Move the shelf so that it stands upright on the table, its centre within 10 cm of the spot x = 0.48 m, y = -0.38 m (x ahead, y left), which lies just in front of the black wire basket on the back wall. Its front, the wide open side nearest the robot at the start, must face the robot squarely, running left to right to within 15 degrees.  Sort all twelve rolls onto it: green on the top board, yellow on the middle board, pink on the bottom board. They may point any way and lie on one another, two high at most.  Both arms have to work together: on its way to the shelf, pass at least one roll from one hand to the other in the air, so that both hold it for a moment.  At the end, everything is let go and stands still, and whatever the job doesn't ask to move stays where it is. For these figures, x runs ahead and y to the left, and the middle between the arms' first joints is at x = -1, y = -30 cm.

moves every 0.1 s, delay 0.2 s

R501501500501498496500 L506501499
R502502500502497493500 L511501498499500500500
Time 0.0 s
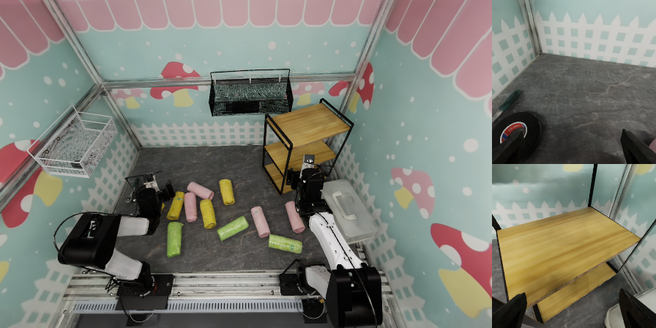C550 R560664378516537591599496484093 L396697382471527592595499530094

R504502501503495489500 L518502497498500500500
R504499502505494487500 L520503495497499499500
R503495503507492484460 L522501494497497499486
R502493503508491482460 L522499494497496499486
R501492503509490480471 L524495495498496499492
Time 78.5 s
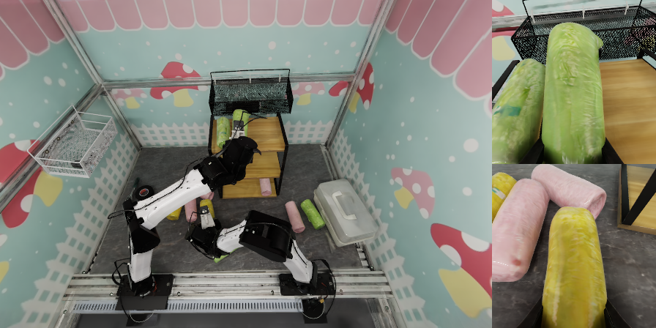C550 R457715347478560577596499529043 L493631385497526596600506502042

R503506498498499498460 L503493503502502497490
R503505498498499498460 L502496502
R503505498 L501500501500500499518
R503504498 L500501500500500500518
R503504498 L500502500500500500516
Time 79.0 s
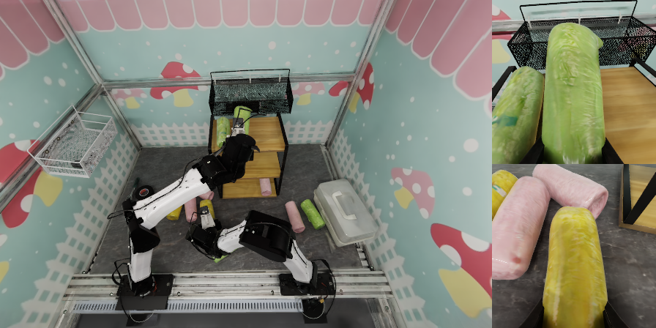C550 R457715347477560577595499530042 L494629386500524597600502499042

R503504498 L500503500
R503504499 L499504499
R503503499 L499505499
R504496497 L499502493
R504488495 L498499486
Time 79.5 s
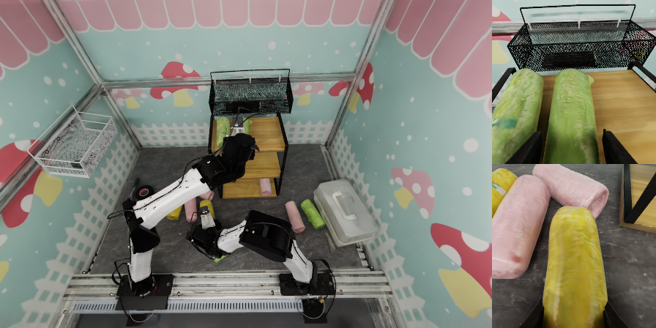C550 R457716347477560576595499530042 L494628387501524597600501499058

R504472493 L497492474
R504459490 L495486464
R503447490 L492477455
R497450493503501504490 L488475464
R493451496505503508490 L479483475501497498500
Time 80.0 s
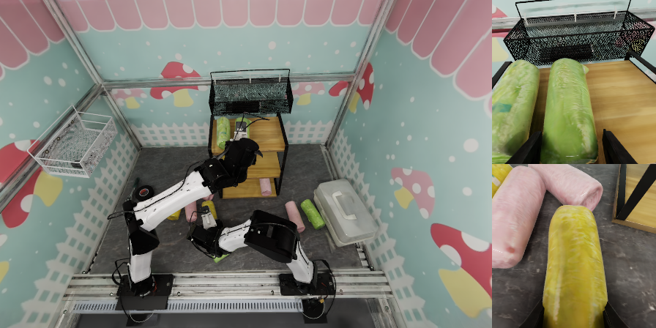C550 R461713344481566573594491532042 L497629380502525597600504497058

R491452499506504511490 L474494483500496499500
R493449498507504513490 L468504485500496500500
R494442498509505514490 L467504484500496498500
R497438497510506515490 L464504483501496496511
R503439496510506514490 L463501484502496493511
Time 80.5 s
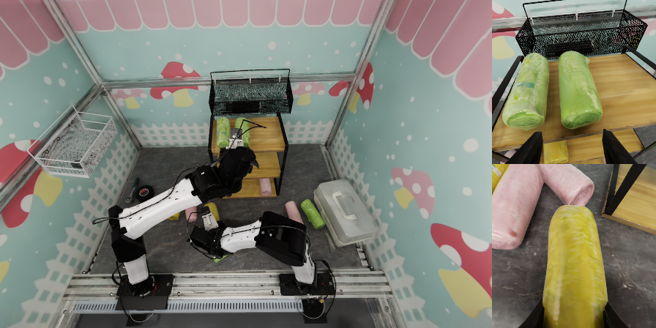C550 R464707340482568571594489534042 L490631372501528596600507497058

R510441497511508513490 L460504484502495493506
R516441498512509512490 L459506485502495492500
R511450502511508511490 L469501490502495493500
R514452503512508511490 L469504491501495493500
R519453504512509512490 L468507491501495493500
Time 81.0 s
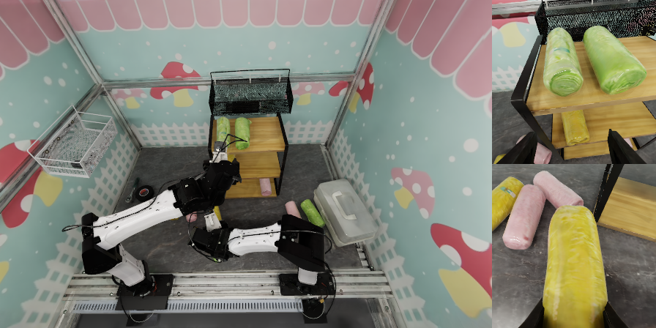C550 R469695335481566573594492532042 L477638366499529596600505500068

R516455504512508512490 L470510491500495494500
R519452508513509513490 L469511490500495493500
R521453511514509513490 L469513490500495492500
R521458511513509512490 L470515491500496494500
R524459514513509512490 L470517491500496494500
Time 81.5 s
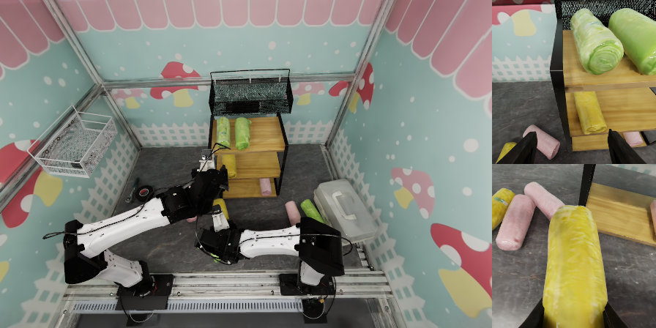C550 R478690334483563576596492529042 L467645363496531595600501504068

R525460518514509512490 L472518491500496492500
R524462519514509512490 L475518491499496493500
R523460521515509512490 L475520491499496492500
R522458523516509512490 L476523490499496492500
R520459522515508512490 L477524491499496493500
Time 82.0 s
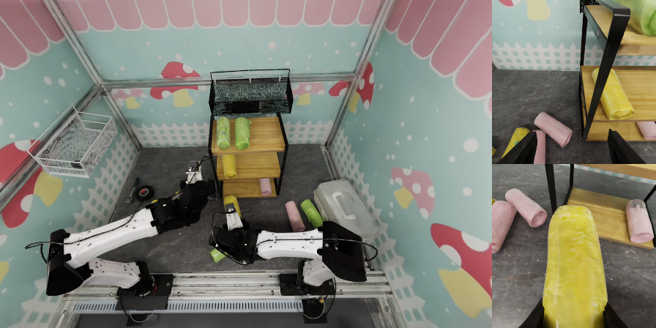C550 R489688336486560579597492524041 L457654360493533594600499508068

R521458524515508512490 L478525491498496493500
R522456524516508512490 L478526491499496492500
R519458523515507511490 L480524491499496493500
R520456522515507511490 L480526490499496493500
R520454523515506511490 L481527491499496492500
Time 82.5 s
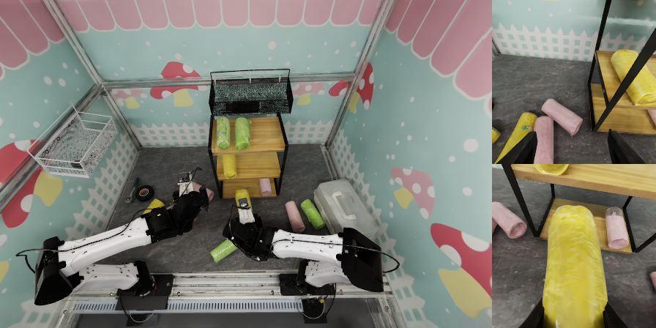C550 R502684342490554583598492517041 L447668355489537592599495514068

R517457521514505510490 L483524492499496493500
R516455520514505510490 L483526491498496493500
R516453520513504510490 L484528491499496492500
R512456517513504510490 L485524492499496493500
R514453517513504510490 L485527491499496494500
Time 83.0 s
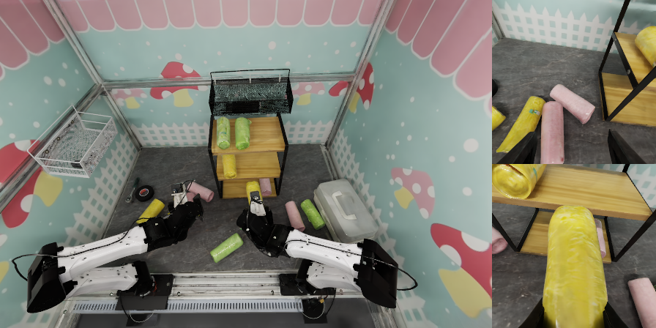C550 R510679347494549587599491512041 L441679352487541591598492517068

R515452517513503509490 L486527491499496493500
R511456515512503509490 L489521493500497494500
R511453515513503510490 L489521493499497494500
R509452514513502509490 L491518494500497494500
R508452513513502510490 L491518494500497495500
